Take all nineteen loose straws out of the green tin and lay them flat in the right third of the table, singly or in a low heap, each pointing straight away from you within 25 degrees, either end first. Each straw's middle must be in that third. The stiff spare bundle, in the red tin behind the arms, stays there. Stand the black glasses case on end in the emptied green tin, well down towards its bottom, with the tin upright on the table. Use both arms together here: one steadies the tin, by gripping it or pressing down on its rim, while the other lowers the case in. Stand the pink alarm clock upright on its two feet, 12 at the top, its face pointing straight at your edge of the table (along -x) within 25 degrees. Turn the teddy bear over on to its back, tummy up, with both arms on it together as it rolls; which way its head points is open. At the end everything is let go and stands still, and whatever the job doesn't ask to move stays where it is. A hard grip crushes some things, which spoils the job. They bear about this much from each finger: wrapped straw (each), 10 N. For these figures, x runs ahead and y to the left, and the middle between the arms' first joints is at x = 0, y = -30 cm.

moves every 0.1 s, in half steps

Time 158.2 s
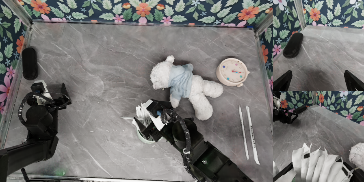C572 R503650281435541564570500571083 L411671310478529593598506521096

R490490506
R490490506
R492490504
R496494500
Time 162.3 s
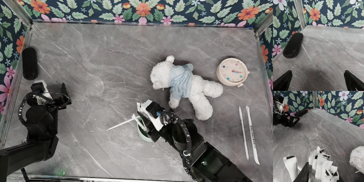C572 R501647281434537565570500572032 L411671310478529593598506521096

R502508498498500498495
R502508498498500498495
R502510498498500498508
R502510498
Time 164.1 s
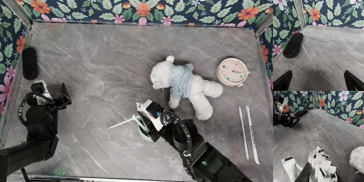C572 R501648281434538565570500572033 L411671310478529593598506521096

R502508498498500496512
R500500500500500498506
R494484506
R494484506
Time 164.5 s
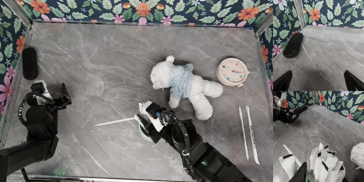C572 R502650280435541564570500571042 L411671310478529593598506521096

R494484504
R494480504
R494474504
R496472504
R496468504504500506500
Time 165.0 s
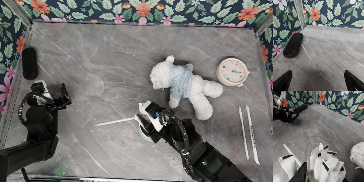C572 R502650280435542563570500571042 L411671310478529593598506521096

R496468504504500506500
R494468504506500506500
R494468504506500508500
R496468506506500508500
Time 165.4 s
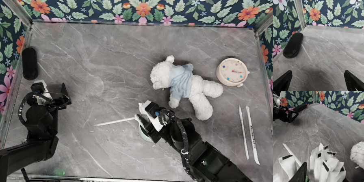C572 R502650280436543563570500571042 L411671310478529593598506521096

R494468504506500508500
R494468504506500508500
R494468504506500508500
R494468504506500508500
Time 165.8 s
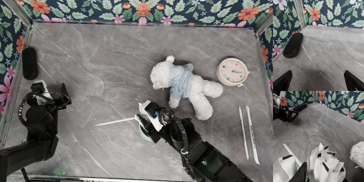C572 R502650280436544563570500571042 L411671310478529593598506521096

R494468504508500508500
R496470504508500508500
R496476504506500508500
R494482504504498506500
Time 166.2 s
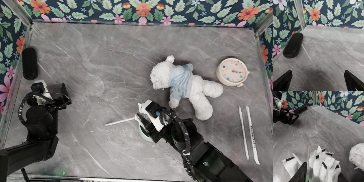C572 R502648280435541564570500571042 L411671310478529593598506521096

R496488504504498504500
R496492504
hold
hold
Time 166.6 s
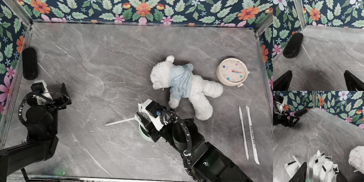C572 R501646281434539565570500571042 L411671310478529593598506521096

hold
R500504500
R500506498
R500504498
R500504500
R500506500
R500506500
R500504500
R500504500
R502506504
R502508506
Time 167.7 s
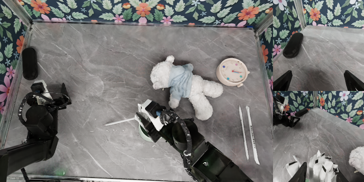C572 R501646280434539564569499572042 L411671310478529593598506521096

R502508506498502500495
R500504504500502500495
R500502502500500502495
R500500502500500502495
